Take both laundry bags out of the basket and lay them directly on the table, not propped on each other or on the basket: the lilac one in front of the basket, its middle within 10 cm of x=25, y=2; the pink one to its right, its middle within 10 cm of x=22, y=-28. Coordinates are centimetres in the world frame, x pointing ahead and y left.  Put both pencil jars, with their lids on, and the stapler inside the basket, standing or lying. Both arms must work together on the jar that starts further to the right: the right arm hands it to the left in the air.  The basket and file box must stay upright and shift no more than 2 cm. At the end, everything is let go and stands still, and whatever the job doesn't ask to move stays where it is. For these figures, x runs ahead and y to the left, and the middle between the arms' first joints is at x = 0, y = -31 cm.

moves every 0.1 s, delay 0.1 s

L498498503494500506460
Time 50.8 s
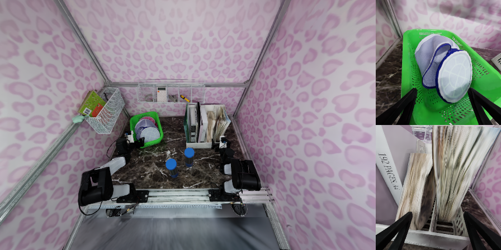C550 R556687371488507599599495512092 L398692374508544590598482500091

L496495507489500511460
L495492510485500516460
L493487513484501519473
L492492510481501521482
L490497507479500521495
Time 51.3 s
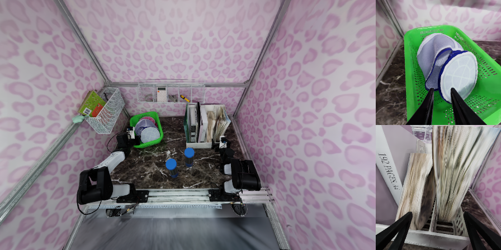C550 R556687371488507599599495512092 L397689378502556583600495501028

L491498505479500522500
L490497504479500522500
L489495504479500522500
L488493504479500522500
L490495500485500516500
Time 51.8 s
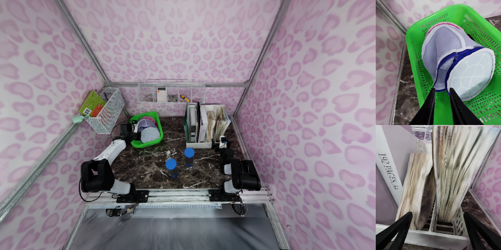C550 R556687371488507599599495512092 L395687383487573567598519498026

L493497496491500511500
L495500494495500506500
L497497498498500504500
L499494501
L500493503
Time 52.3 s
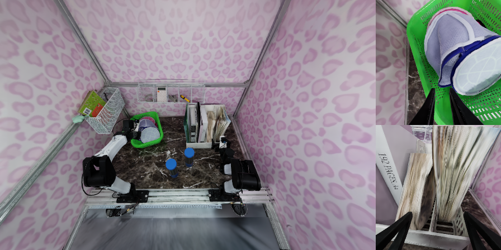C550 R556687371488507599599495512092 L393688382479579558596528495026

L500492504
L500492505
L500494504
L500498502
hold
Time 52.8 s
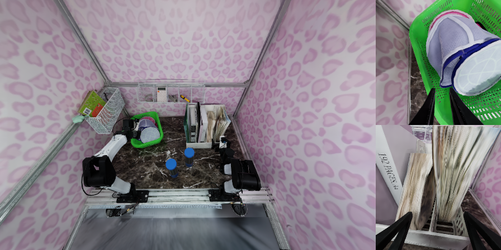C550 R556687371488507599599495512092 L392686383478578558595530495026

hold
L498511511502501499500
L495521522503501499500
L495523523503501499500
L495520520503501499500
L494512516504501499500
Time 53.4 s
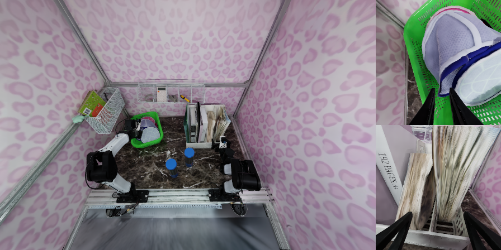C550 R556687371488507599599495512092 L392693387478579558595531494026

L495506512504500499500
L496505507503500499500
L498502504
L498501503
L498502501
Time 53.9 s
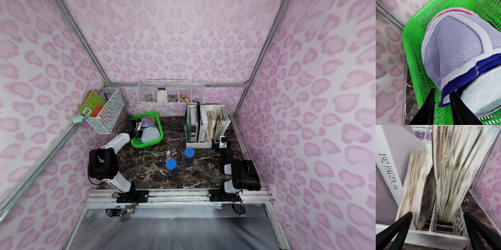C550 R556687371488507599599495512092 L391694390478577560595531494026

L498502501
L498503500501500499475
L499504499500500499475
L500505498499501499491
L501503498499500499493
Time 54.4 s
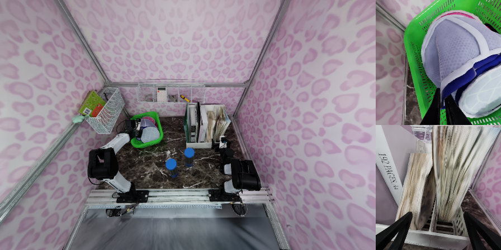C550 R556687371488507599599495512092 L391694391479576562595531495008

L501503498499500500493
L501503498499500500493
L503484496497500499493
L504465493494500498493
L506447491492500498493
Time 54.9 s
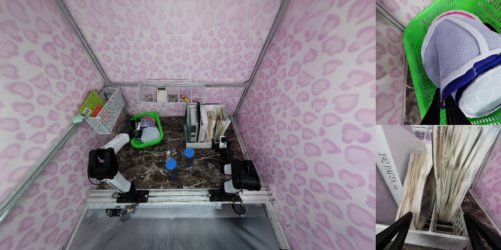C550 R556687371488507599599495512092 L391693391479577561595530494008

L506434491493500497493
L506433488493500497493
L507438482491499497493
L507462482491499497493
L506486484491499498493
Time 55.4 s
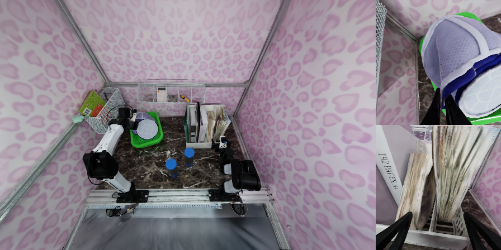C550 R556687371488507599599495512092 L391668391481579558596528493008

L506505485491500498493
L505506490494500498493
L504498495
L504493498
L503493499
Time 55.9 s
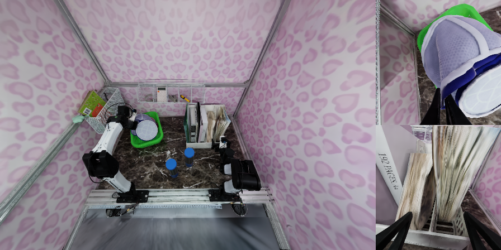C550 R556687371488507599599495512092 L392669388482584551596526491008

L502492500
L501491501
L500492501
L500493501
L500496500
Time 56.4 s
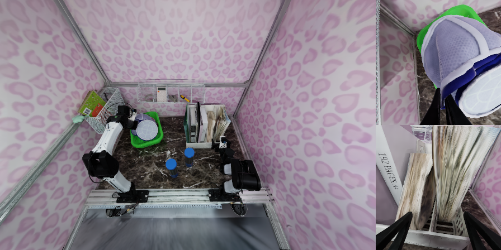C550 R556687371488507599599495512092 L393668387483584551596525491008

L500496500
L500496500
L500497500
L500497500
L500497500
L500497500
L500498500
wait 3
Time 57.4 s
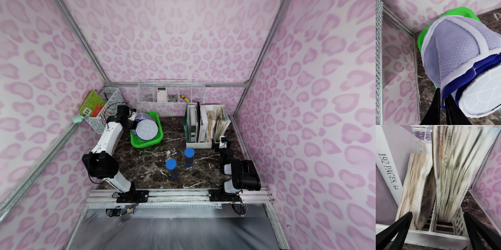C550 R556687371488507599599495512092 L393667387483584552596525491008

hold
L498503486499499500493
L496506471499497500493
L494510458498496499493
L493510466498496499493
L492512468498496499493
L490516466497495499493
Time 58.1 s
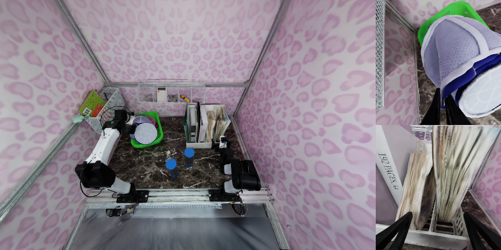C550 R556687371488507599599495512092 L393666376482583553597525493008

L489520457495495499493
L491515467496496499493
L492513466496496498493
L493517462495496498493
L493521453493495498493
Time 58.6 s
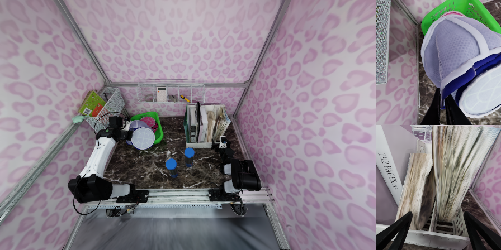C550 R556687371488507599599495512092 L390667364480583553597525497008

L494518462493496498493
L494517462493495498493
L494521460492495497493
L493525451491494497493
L495521460492495497493
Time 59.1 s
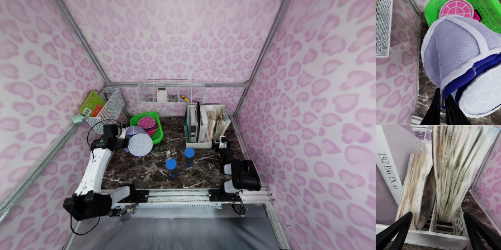C550 R556687371488507599599495512092 L387669347478584550597523503008

L496520461492495497493
L496523460491495497493
L495527452490493496493
L497524460491495497493
L498525461491495497493
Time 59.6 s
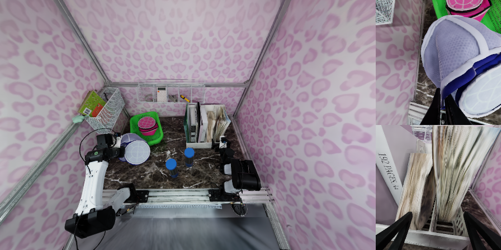C550 R556687371488507599599495512092 L385670334476584548597522511008

L498529461490494496493
L496534454489492495493
L498529463490494496493
L499534468490493495493
L499541471490492494493
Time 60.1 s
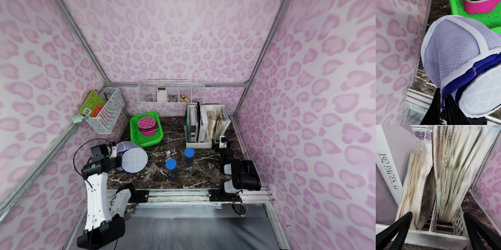C550 R556687371488507599599495512092 L383675319471585544595521522008

L497550468489488493493
L498540475491491495493
L500539486492493496493
L500539493494494496493
L498542495494492496493
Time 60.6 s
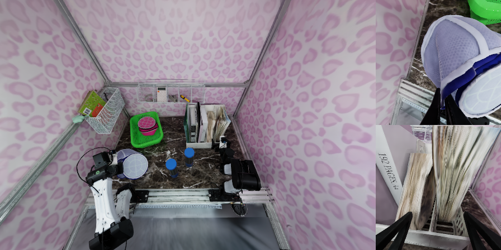C550 R556687371488507599599495512092 L382687312471589536594518530008

L497536496495493497493
L496528499497493499493
L496521499497495500493
L497520498497496500493
L497519497497497500493
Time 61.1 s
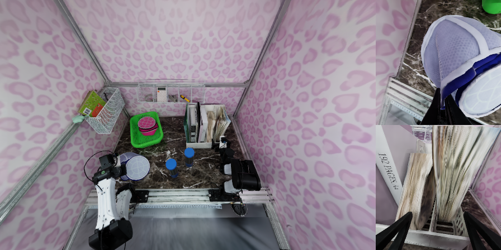C550 R556687371488507599599495512092 L382697311472590532592516535008

L498520496496498499493
L498520496496498499493
L499519496496498499493
L499520496496499499493
L499518495496498499493
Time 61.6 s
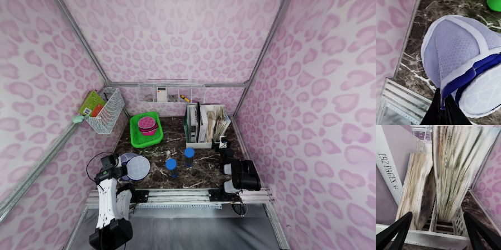C550 R556687371488507599599495512092 L382701312471590532592516537008

L499515495496499499515
L499512495496499499515
L499512495496499499513
L501513493495499499500
L501513493494499499500
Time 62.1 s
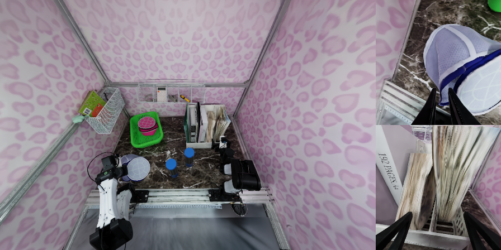C550 R556687371488507599599495512092 L382702313471590533592516537022

L501512493495499499500
L500507495496499499500
L500505496
L500502498
L500501498
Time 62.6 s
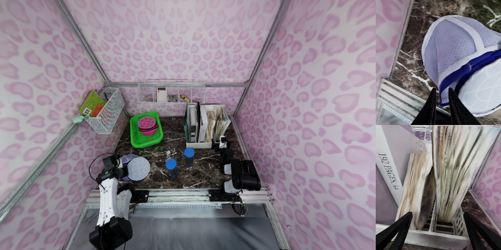C550 R556687371488507599599495512092 L382705311471591530591517537022

hold
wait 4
R501497488495501501500 L505487495499500499517
R502495476491501502500 L510473490499500499517
R503492465487501503500 L513459488500499500509
R503505471485501503500 L510461491
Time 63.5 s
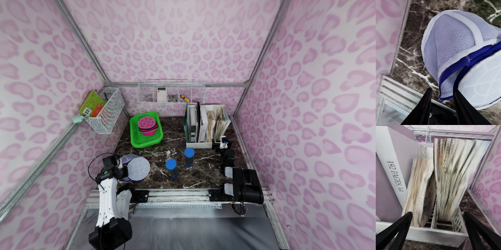C550 R556678366489504599599495511092 L384700309472592528592517536039

R500524472479496503500 L510470504500493497500
R496532471476491503500 L510478517497487492500
R494525471479489503500 L509479526497486492500
R486511475486485502500 L505481535500483494500
R480510481489482502500 L503484538503482496500
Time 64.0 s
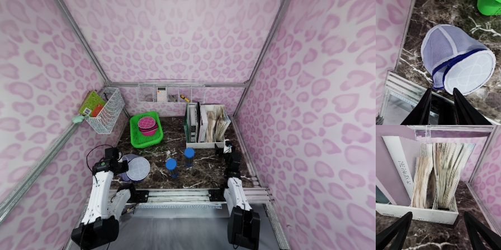C550 R558681356486518597599498515092 L388692314477595522591513540039

R478511483490481501500 L503485543504482497500
R481506486494484501500 L501485537506485498500
R480498487498483500500 L501486540507485499500
R478495487500483500500 L502487542507485499500
R476493486500482500500 L504488549506485498500
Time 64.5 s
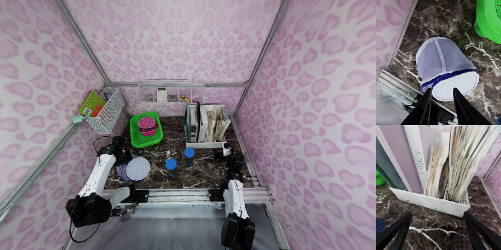C550 R552685349467527590594503533092 L389690329478596515582510556039

R479493488501485500500 L502489541506488499500
R480493489501485500500 L502490540506487499500
R479494488501484500500 L503491541505486499500
R477493486501483500500 L505492548505485498500
R481492488501485500500 L504493539505487499500
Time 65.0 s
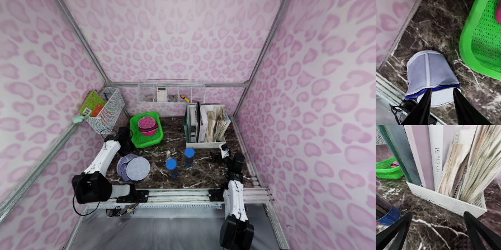C550 R545685345453528584588503548092 L391689343479597514574507567039

R480493488502485500500 L504493538505486499500
R479494487502484500500 L504493540505485498500
R477494486502483500500 L505495546504483498500
R480494488501485500500 L505497535503486498500
R479494488501484501500 L506499533502486498500
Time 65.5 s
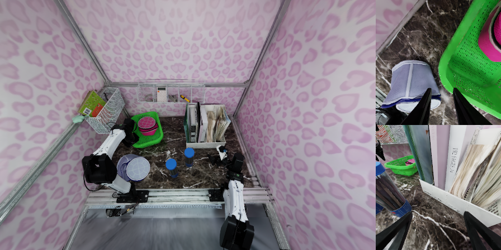C550 R539685341439527575578503562092 L392690362479597514561502579039

R478495487501483501500 L506499534502485498500
R476495485501482501500 L507500542503483497500
R480494487502485501500 L507501530502486498500
R480493486502485501500 L507503528501485497500
R479494485502483501500 L508503531501484497500
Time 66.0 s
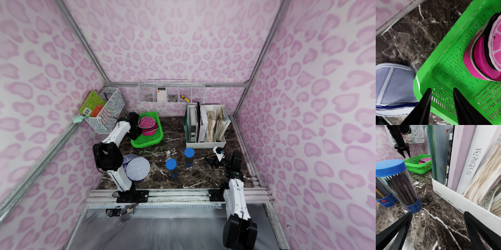C550 R533685337429527565568503573092 L393691375480597514548498588039

R477494484502481502500 L509504538502482496500
R477494483502481502500 L511508537502482496500
R479494484502482502500 L511509529500483495500
R481493485502484502500 L510508523500485495500
R484493487502486502500 L509506517499487496500
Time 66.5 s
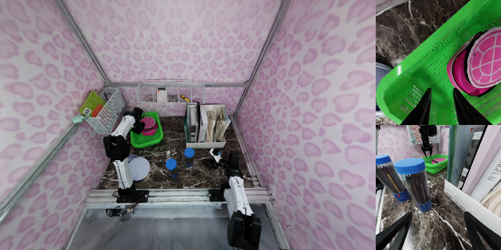C550 R525686333418526550553502585092 L395694391480597514529492595039

R487493488502489502500 L509505511499489497500
R487493488501489502500 L508503504498493497500
R488493489501489502500 L507503498497496498500
R488493489501489502500 L506502496497498499500
R489493490501489502500 L506501497
